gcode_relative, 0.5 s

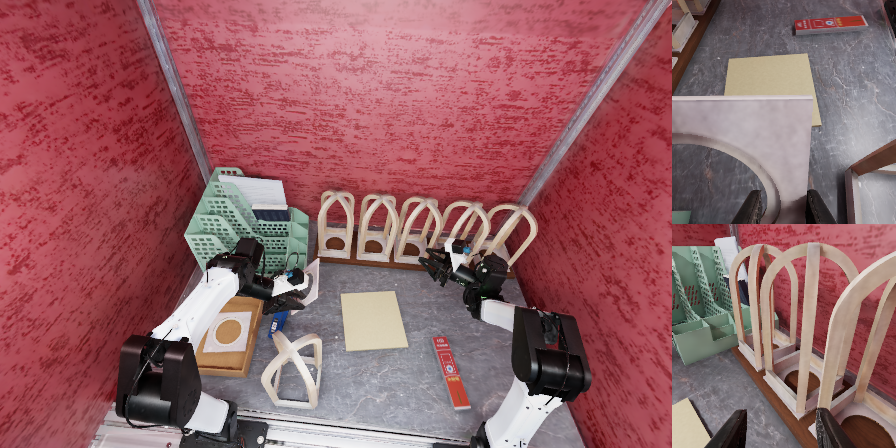R 475 -203 185, 58 81 -6, 82 -58 1, 40. L 284 159 184, 9 -81 -58, -100 -9 -3, 25. Camera -78 53 872, 69 4 -72, 9 -100 3

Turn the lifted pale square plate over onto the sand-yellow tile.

T1 G91 G1 X-11.2 Y60.5 Z22.2 A1.1 B-0.7 C14.1 S40.1
T2 G91 G1 X21.1 Y-58.5 Z20.8 A-13.7 B-0.3 C-2.4 S0.0
